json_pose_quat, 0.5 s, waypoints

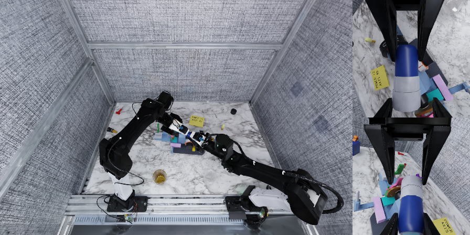R 279 -25 218, 63 75 -19, 74 -52 42, 29. L 309 37 230, 1 -59 -81, -75 53 -40, 49. Camera -132 55 878, 63 0 -78, 0 -100 0
{"right": {"position": [0.279, -0.025, 0.218], "rotation": [0.135, -0.610, -0.471, -0.623], "gripper": 0.029}, "left": {"position": [0.309, 0.037, 0.230], "rotation": [0.121, 0.393, -0.866, 0.285], "gripper": 0.049}}

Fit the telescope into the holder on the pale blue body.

{"right": {"gripper": 0.017}, "left": {"position": [0.312, 0.026, 0.223], "rotation": [0.113, 0.389, -0.866, 0.293], "gripper": 0.050}}
